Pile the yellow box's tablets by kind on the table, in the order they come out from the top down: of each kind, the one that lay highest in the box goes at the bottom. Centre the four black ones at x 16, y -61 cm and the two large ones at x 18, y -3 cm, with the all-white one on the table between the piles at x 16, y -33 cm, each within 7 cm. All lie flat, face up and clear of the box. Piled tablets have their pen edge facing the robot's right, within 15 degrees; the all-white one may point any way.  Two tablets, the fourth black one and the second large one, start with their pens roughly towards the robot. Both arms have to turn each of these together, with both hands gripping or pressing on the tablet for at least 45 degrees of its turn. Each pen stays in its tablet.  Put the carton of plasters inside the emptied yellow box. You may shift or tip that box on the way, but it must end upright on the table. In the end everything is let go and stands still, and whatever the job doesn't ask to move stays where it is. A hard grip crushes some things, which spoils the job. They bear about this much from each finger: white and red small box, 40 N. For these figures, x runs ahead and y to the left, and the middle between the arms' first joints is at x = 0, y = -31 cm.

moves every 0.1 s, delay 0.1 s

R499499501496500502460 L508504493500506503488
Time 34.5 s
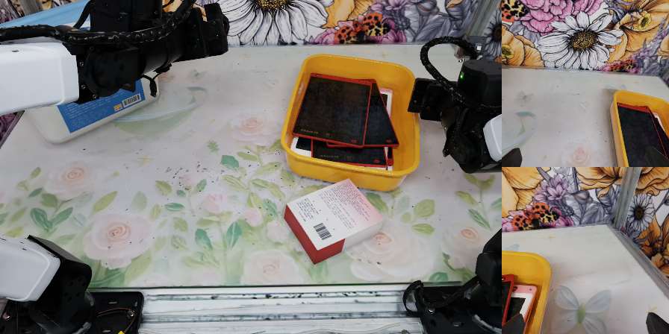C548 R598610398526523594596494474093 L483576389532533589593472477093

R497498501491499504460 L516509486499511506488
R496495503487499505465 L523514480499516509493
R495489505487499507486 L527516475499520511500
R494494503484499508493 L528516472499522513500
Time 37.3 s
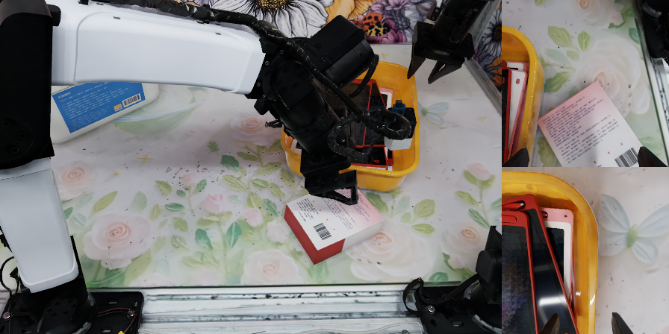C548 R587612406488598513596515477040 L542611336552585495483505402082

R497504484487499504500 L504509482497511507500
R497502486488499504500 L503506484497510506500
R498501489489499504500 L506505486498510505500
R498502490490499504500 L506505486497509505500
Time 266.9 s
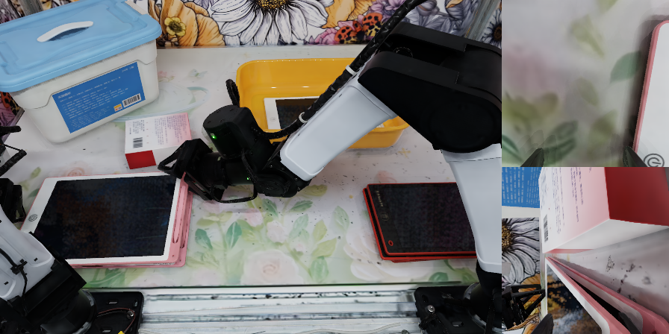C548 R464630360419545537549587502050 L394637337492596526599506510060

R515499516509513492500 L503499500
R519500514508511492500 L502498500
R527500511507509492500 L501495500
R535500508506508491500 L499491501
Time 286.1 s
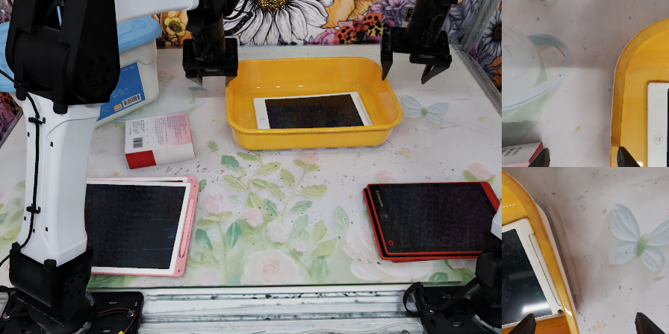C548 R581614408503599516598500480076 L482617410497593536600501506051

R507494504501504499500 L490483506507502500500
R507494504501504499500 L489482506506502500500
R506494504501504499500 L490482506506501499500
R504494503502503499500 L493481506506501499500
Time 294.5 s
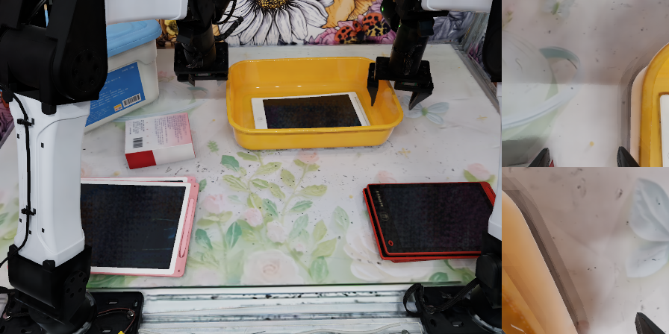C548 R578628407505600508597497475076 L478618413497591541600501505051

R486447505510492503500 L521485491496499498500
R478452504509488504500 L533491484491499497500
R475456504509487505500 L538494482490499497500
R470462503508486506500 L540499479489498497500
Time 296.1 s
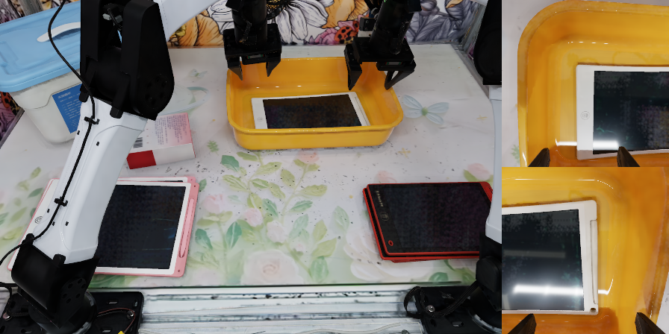C548 R563618407495599512600504505076 L505611407505597525599492510051

R488476508509497506500 L506504490497500501500
R490476508508497505500 L504504491
R491476508508498505500 L503504492
R492476508508498505500 L503503493
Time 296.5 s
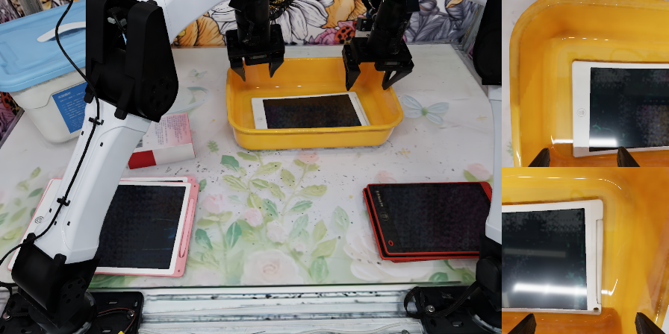C548 R562618407494599512600505507076 L506611406506597525599492510051

R492477508508498505500 L503504493
R493479506507498504500 L502503494
R495480505507499503500 L501503496
R496483504505499502500 L499503498
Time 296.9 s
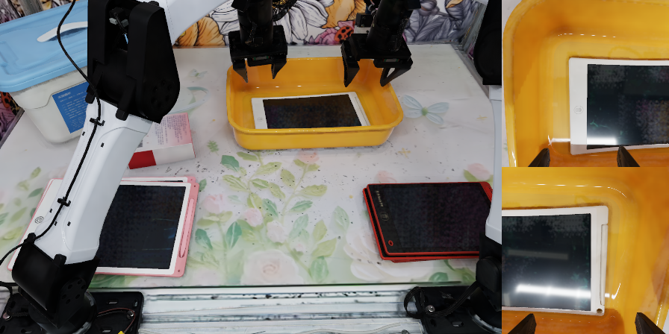C548 R561615408491598515599508508076 L507611405506597524599492509051

R498490502503500501500 L498503499
L498503499
R501505498 L498502500
R501505498
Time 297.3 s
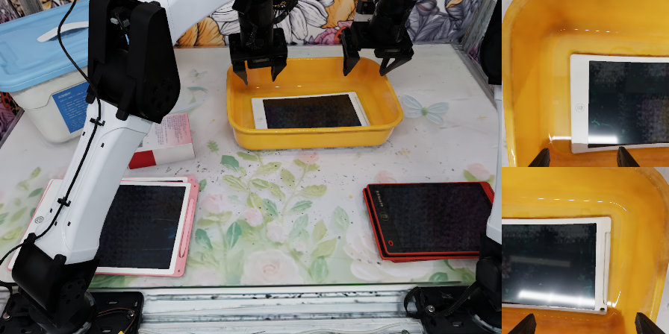C548 R560611409490598519599509509076 L507613404504597522599493510051

R501505498 L500496502
R501505498 L500497502
R501505498 L500496502
R501505498 L500496502
R501505498 L500497502
R501505498 L501497502
R501505498 L501497502
R501505498 L500497501
R501504498
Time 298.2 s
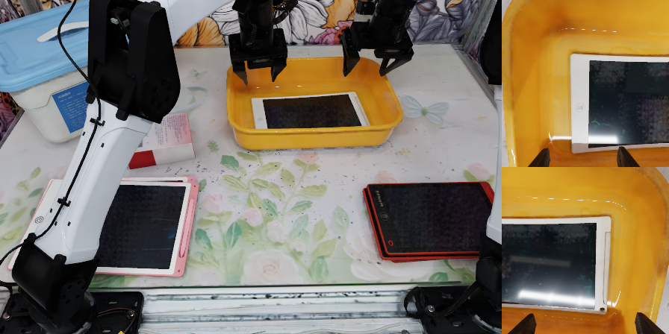C548 R560611409490598519599509509076 L507612405505597523599493510051

R501503499
R501502499
R501502500
R500502500
R501505500500500500483 L502503499500500498510
R501508501500500500483 L504505498500500496510
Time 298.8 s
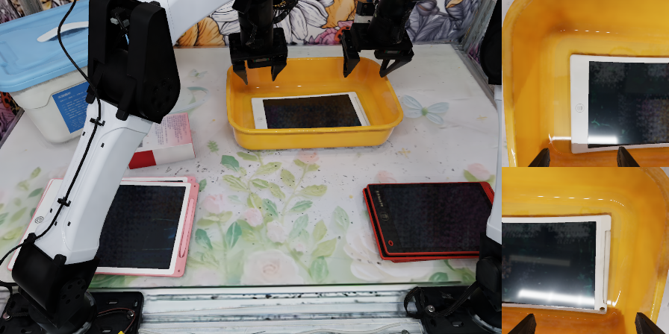C548 R560612408490598518599509509069 L507613404505597523599493510054

R502510501500500500491 L506506498500500494506
R502508504 L511498500502500491500
R502514506 L513494503505500489500
R502520506 L513498504506499489500
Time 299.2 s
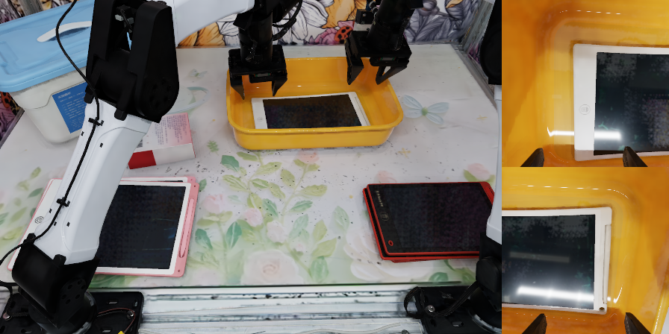C548 R560616407490598516599508509060 L507620403505598519599493510059

R501527507503500501500 L511508504505499491500
R501530508504500501500 L511516506505500492500
R500521510505500501500 L511509507505500493500
R500520512505500501500 L510506506505500493500
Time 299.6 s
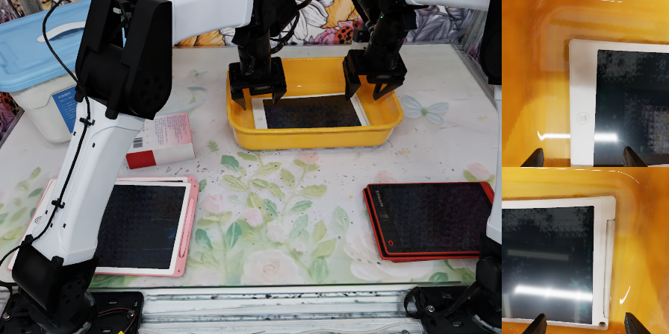C548 R561626405491599514599508509060 L507629401506598519599492510059

R500518513505500502500 L511502508505500493500
R501519511504500501500 L509503506504500494500
R500520508 L508502505504500494500
R499517508 L508504504503500494500
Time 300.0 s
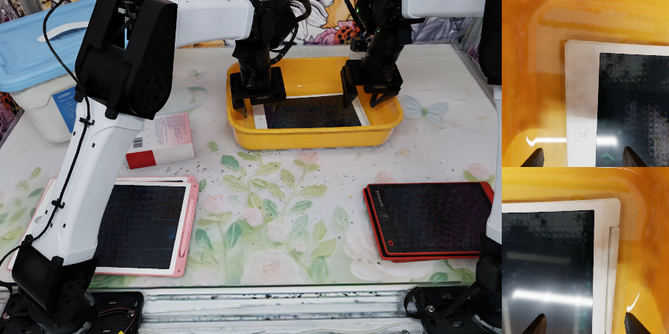C548 R560631406491598516599508509060 L508633403508597521599490510059

R500514508 L507503502502500495500
R501512507 L507500503502500495500
R501512506 L507500503502500495500
R502513505 L506501502502500496500
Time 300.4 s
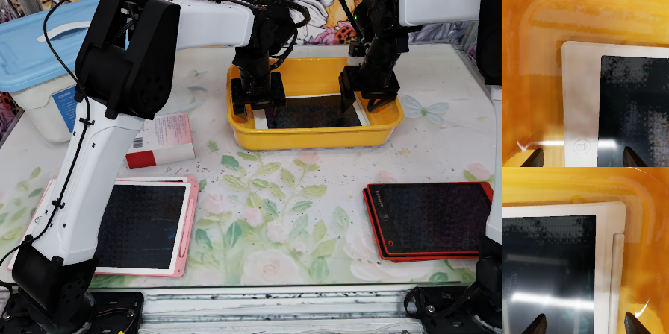C548 R560634407490598518599509509060 L508636403509597522599489510059

R502514504 L506503501501500496500
R502514504 L506503501501500496500
R502511504 L505502501501500496500
R502508504 L505502500501500496500
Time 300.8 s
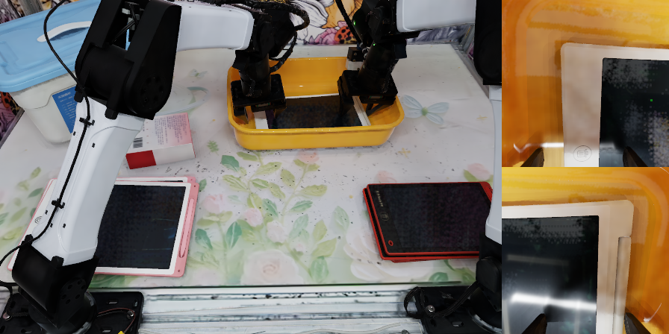C548 R560637407490598518599509509060 L508637403509597523599488510059

R502506504 L505502500500500497500
R502506503 L505502500500500497500
R502506503 L505502500500500497500
R502506503 L505502500500500497500
R501506503 L505502500500500497500
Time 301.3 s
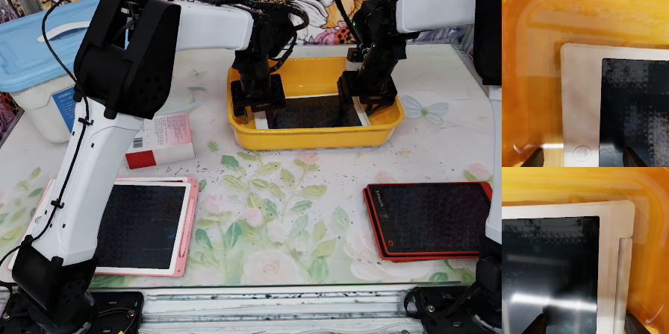C548 R560637407490598518599509509060 L508637403510597523599488510059

R501506503 L504502500
R502506502 L503502500
R502506501 L503503499
R502506501 L502503499
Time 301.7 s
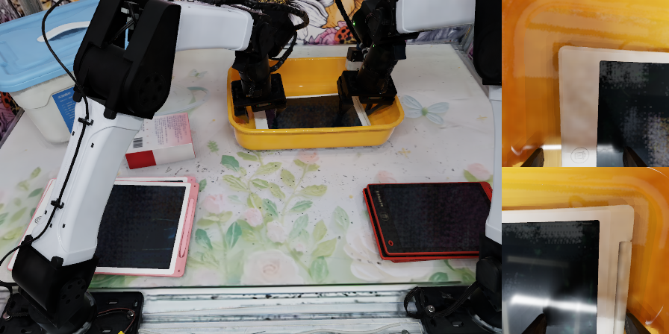C548 R560637408489598519599509509060 L508637404510597524599487510059

R502506501 L502503499
R501505501 L504504499499500496500
R500504501 L506505499500500494500
R499503500 L508505499500501492500
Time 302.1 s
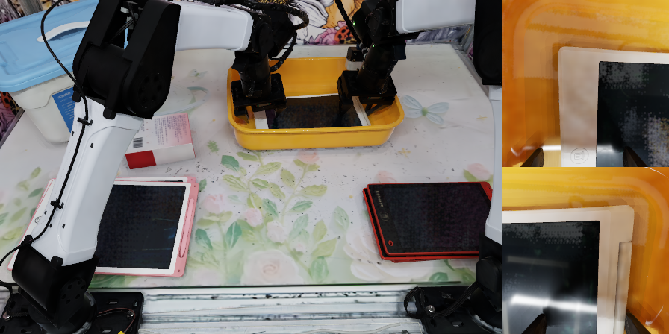C548 R560637408489598519599509509060 L508637404511596525598486510059

R498503500 L511506499499501491500
R494502500499499502500 L516505499499502490500
R490501500499498503500 L519503499499503489500
R486501500499498505500 L522501499499504489500
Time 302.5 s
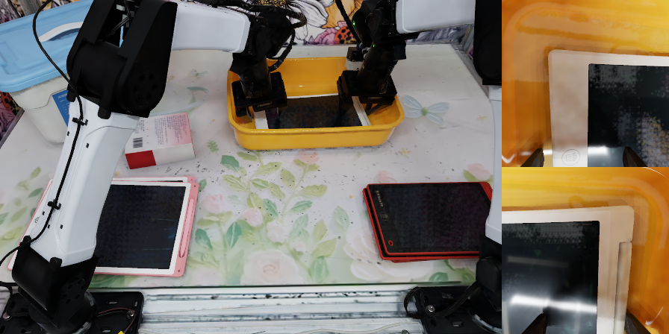C548 R560637408489598519599509509060 L511636405518595527597479509059

R480500499499497507500 L524499498499504489500
R476499499499496509500 L526497499500505489500
R471499499499495510500 L530494500501505488500
R469496499499494511500 L532489500501506487500
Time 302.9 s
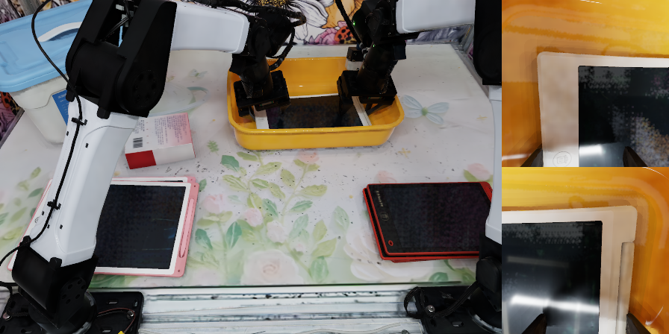C548 R560637408489598519599509509060 L512636405520594527597477509060

R467494499499494512500 L534486500502506486500
R467491499499494512500 L534480500502506486500
R467488499499494512500 L534475500502506487500
R467480498499494513500 L533467500501506486500
R467472498499494514500 L532458500501506486500
R466459498500494516500 L531448501503506486500
R466448499500494517500 L531440502504506486500
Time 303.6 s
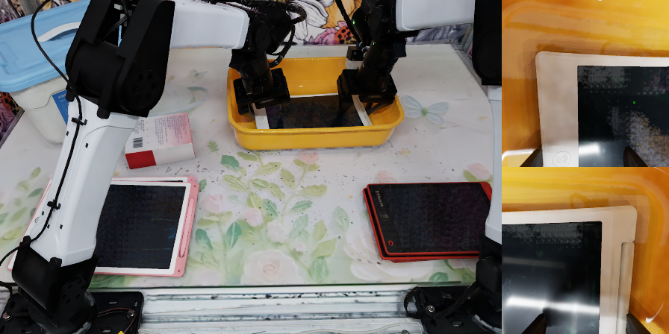C548 R559635408489598517599510509060 L512633404520595525597477510060

R466440498500494519500 L531434501504506485500
R466434497501494520500 L530428501504506485500
R466429495501494522500 L529425499504506484500
R465425492500494523500 L528423497504507484500
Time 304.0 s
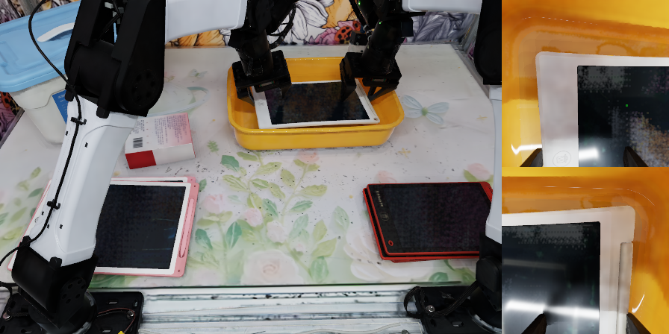C548 R559625409485598516599514508060 L512621406520595525597477510060

R465435491501493521500 L528439495503507485500
R465432490501493522500 L527439493503507485500
R465430486500493523500 L527439491502508486500
R465437488500493522500 L528447492502508486500
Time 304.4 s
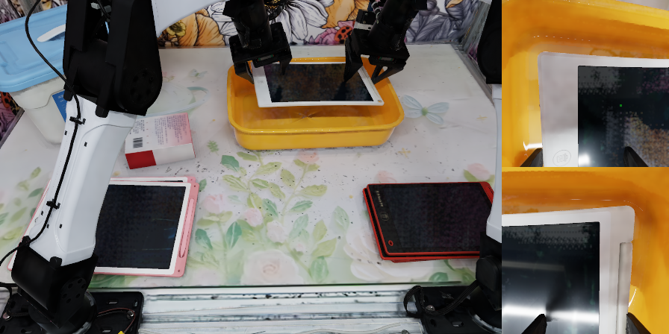C548 R559612410478596515598521507060 L511607406522594527596474511060

R466451489501493520500 L529463493502508486500
R466470485499492517500 L528489490498508489500
R465477485498492516500 L528497490497508490500
R466476489500492515500 L529494492499508490500
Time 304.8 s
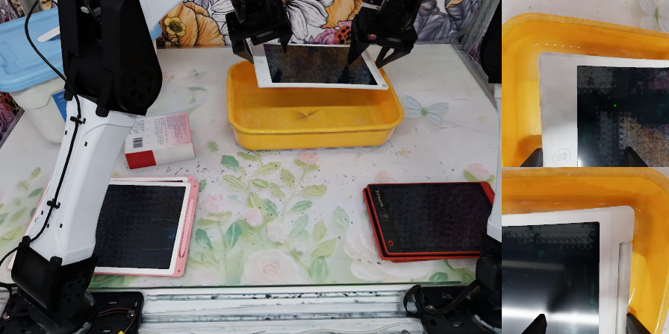C548 R559606409474595515597525507060 L511600406525593529595472510060

R466476491501493515500 L529493494500508489500
R467476492502493515500 L530492496500507489500
R467476493502493515500 L530492496500507489500
R467476493502493515500 L530492496501507489500
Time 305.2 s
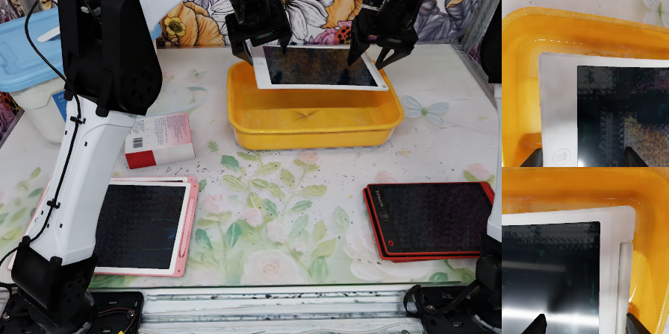C548 R559606409474595514596525507060 L511600406524593528595472510060

R467476493502493515500 L530492497501507489500
R467476493502493515500 L530492497501507489500
R465476484503494515500 L527493488501508489500
R463476474503494515500 L524494478501508489500
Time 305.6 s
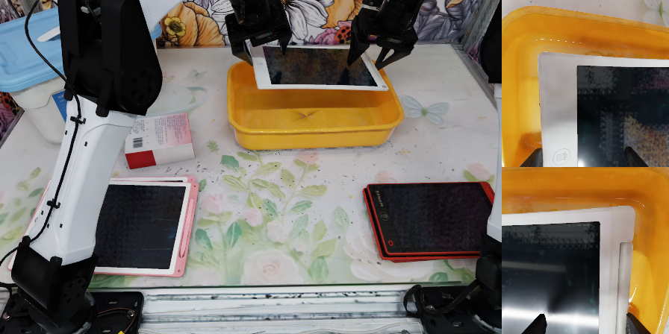C548 R558607409474595514596526507060 L511601405524593527596473510060

R460473461503495515500 L520492467502508488500
R460463457506496514500 L519477463506508487500
R461458457509498514500 L519465464510507485500
R463461457509499513500 L519463466511507484500
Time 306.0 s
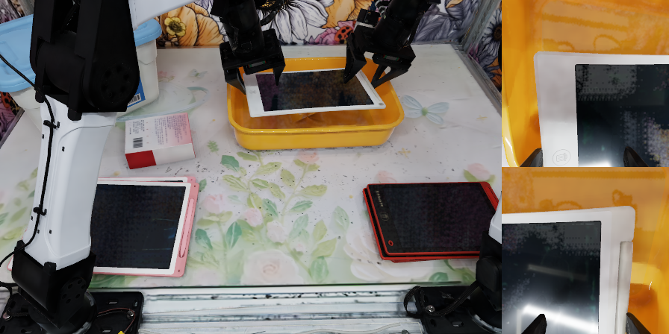C548 R554608395472595510596528508060 L506608391522596519597476510060

R465468465508499513500 L521468474511506484500
R465473466507499512500 L521472474510506485500
R466476465507499512500 L521475473509506485500
R467475467507499511500 L522474475509506486500
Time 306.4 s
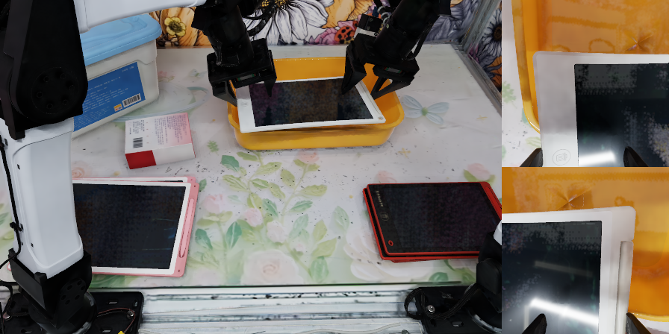C548 R551607382471595512596529507060 L503608379524595519596474508060

R467473465508499512500 L521472473509506486500
R467472466508500512500 L520472472510505485500
R467475468508500512500 L520474474509505485500
R466475467507500512500 L520474473509505485500
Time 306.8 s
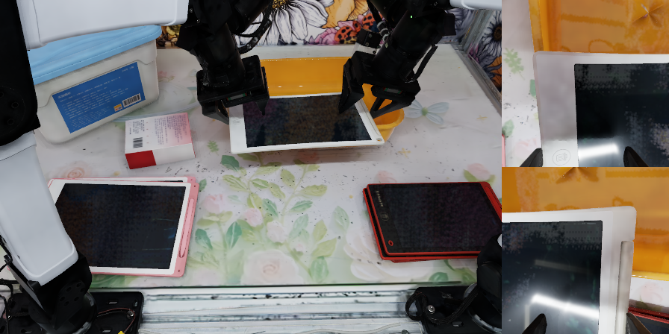C548 R547607369472595513596528506060 L499607367524595519596474506060

R467477467508501513500 L520475473509505485500
R468477470507501513500 L521476476508505485500
R467482470507501514500 L521481475508505485500
R466487473507501514500 L521487476508504485500
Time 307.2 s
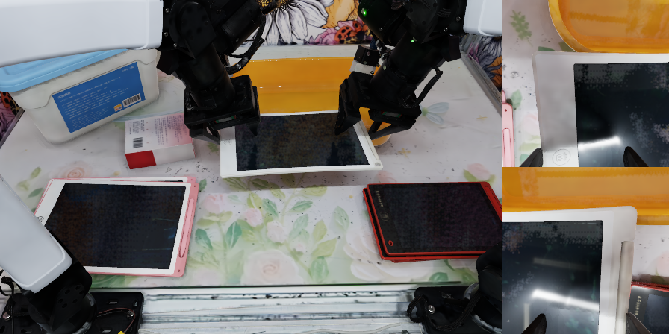C548 R544607357473595514596527505060 L496607356525595520597474504061

R468488480507500515500 L523488483507504485500
R468494485507501515500 L524494487507503484500
R468499490509501516500 L525500492508503484500
R469497494509500516500 L526498495508503484500
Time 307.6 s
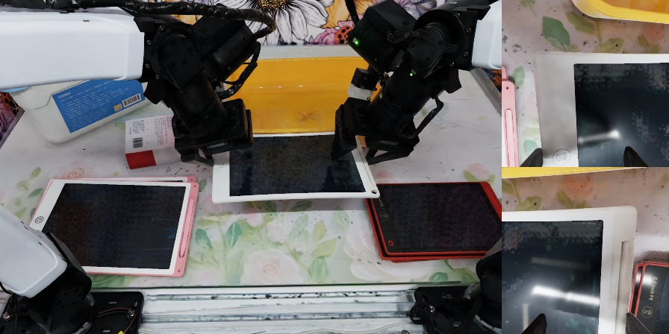C548 R542614347473595513596527504060 L494614347525595519596474503061

R468498494509501516500 L526500494508503484500
R466499496510502516500 L526502495509502484500
R466495498510501516500 L526498497509502484500
R467497502510501517500 L528499499508502484500
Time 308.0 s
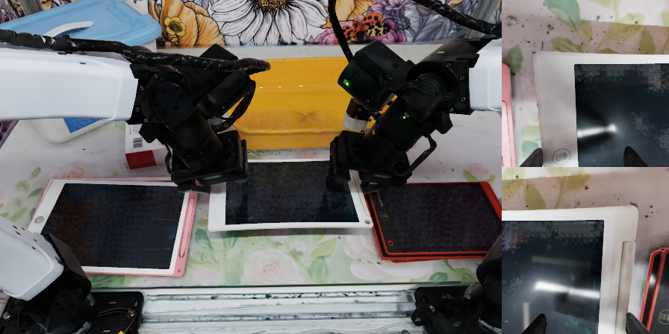C548 R540624340474596513596526504060 L492623340526595519596474502061

R467498507510501518500 L529500504509501484500
R467500509510500518500 L530503506508502484500
R467498512510500517500 L530502509508502484500
R467493516510500517500 L531496513508502485500
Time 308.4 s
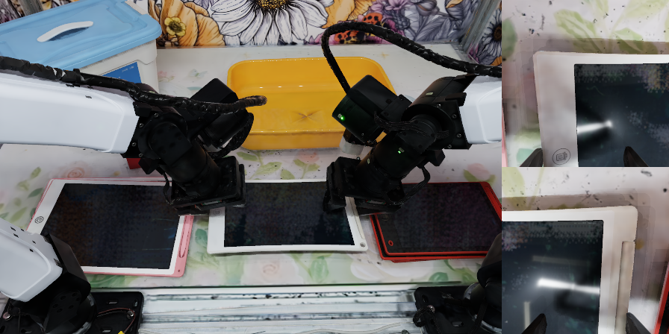C548 R540631338472595515596528502060 L492630338527594520596472502061

R467491517509499516500 L531495514508502485500
R468488516509499516500 L531492514507502486500
R467485516509499516500 L531491513507502486500
R469483515508499515500 L530487512506502487500
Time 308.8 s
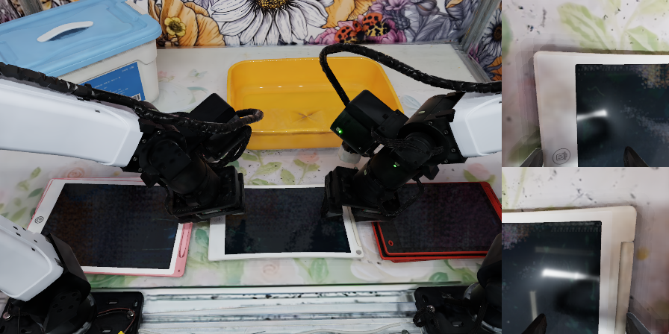C548 R540636338472595517596528502060 L492635338527594521596472502061

R471483514507498514500 L528486511506502487500
R480487510506499510500 L520488509505502491500
R487490508505499507500 L513490507504501494500
R488491507505499506500 L512490507504501494500
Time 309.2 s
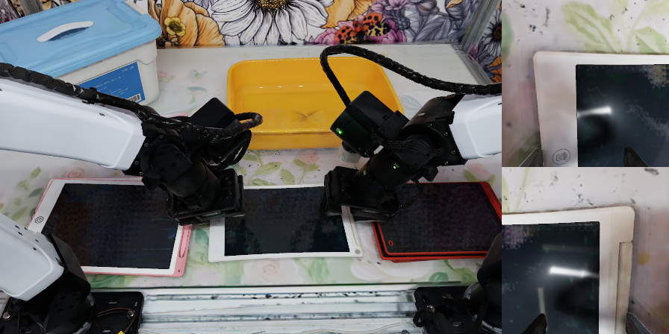C548 R539636339472594517596528501060 L491636338527594522596472502061

R493493506504500504500 L507493506503501496500
R497494505503500503500 L503494505503500498500
R500495504503501501500 L500496504503500499500
R502497503 L498496502502500500500
R504497502502501500500 L496497502502500501500
R507497502 L494496501
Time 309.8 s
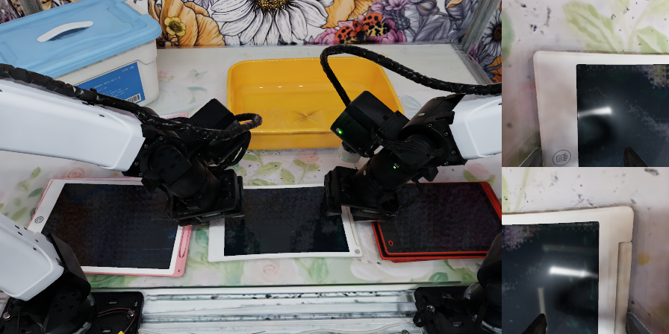C548 R539636339471594518596529501060 L491636338527594522596472502061

R509497501502501499500 L491496501501500502500
R512497501502501498500 L488496501
R512497500 L489496501501500503500
R510497500 L491497500501501503500
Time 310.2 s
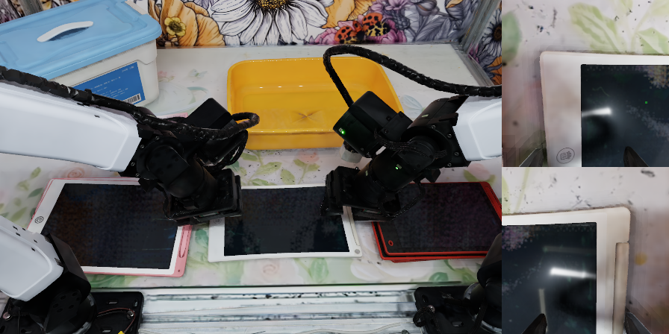C548 R540636339471594519596529501060 L490636338527594523596472503061

R509497500 L494497500501501503500
R509497500 L495497501
R509497500 L495497501
R509497500 L495497501
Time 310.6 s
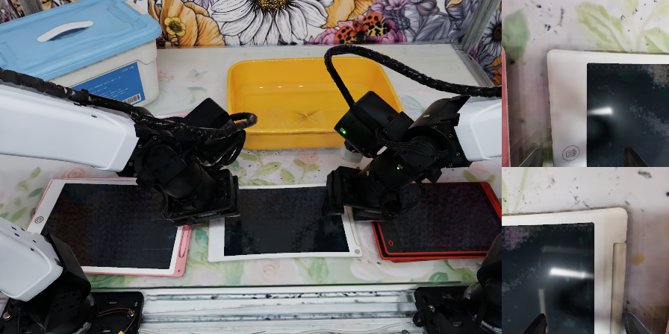C548 R540636339471594519596529502060 L489636338526594522596473503061

R507497500 L496497502
R503496501 L497497502
R500496502 L499498502
R498497503 L500498502
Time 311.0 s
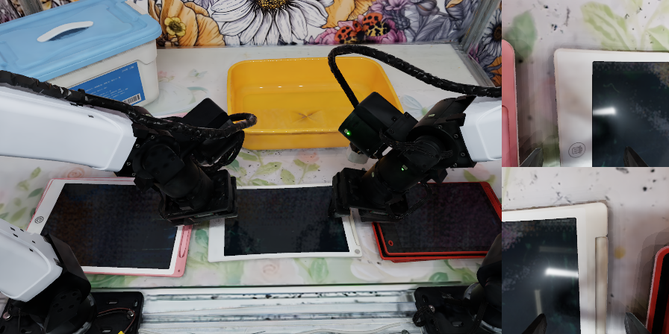C548 R543636338474595519597526501060 L488636338524594522597475502061

R497497503 L501498502
R496497503 L502498502
R496497503 L502498502
R497497503 L502498502
R497497503 L502498502
R497497502 L502498501
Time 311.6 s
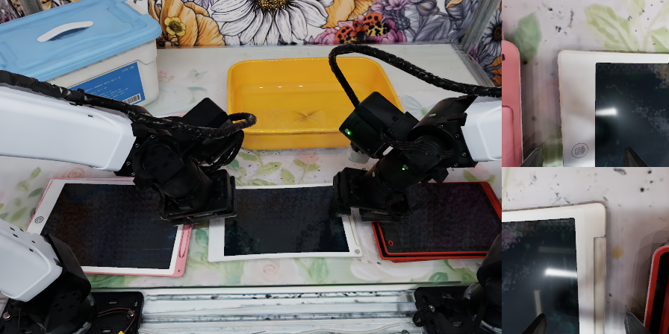C548 R543636338474595519597526501060 L488635338524594523597475502061

R497497502 L502499501
R497498502
R497498502
R497498501
R498498501
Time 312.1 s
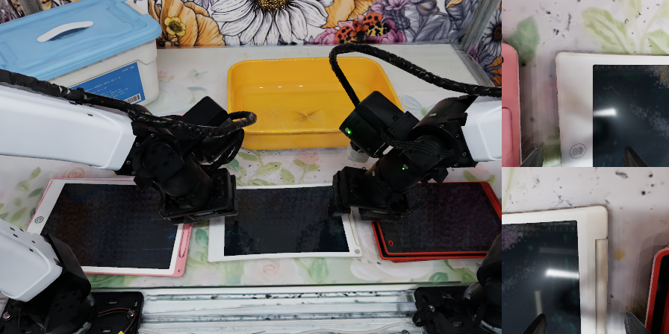C548 R543635339474594520596527501060 L488635338524594523597475502061

hold
hold
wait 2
R500493499 L501493500
R500486499 L501486500
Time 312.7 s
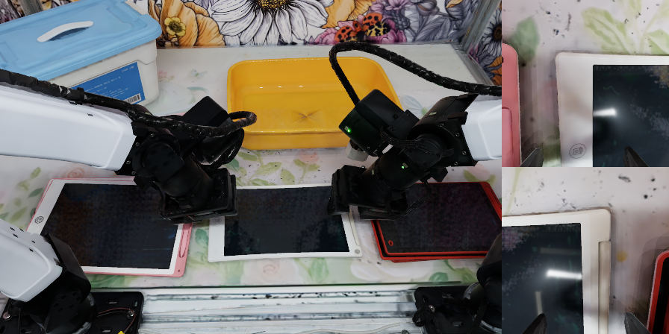C548 R542635339473594520596527501060 L488635338524594523597474502061

R497472502 L497472501
R496464502499499499500 L492463501
R486461510499498498500 L480459508500499502500
R478462515500496497500 L469462512500499504500
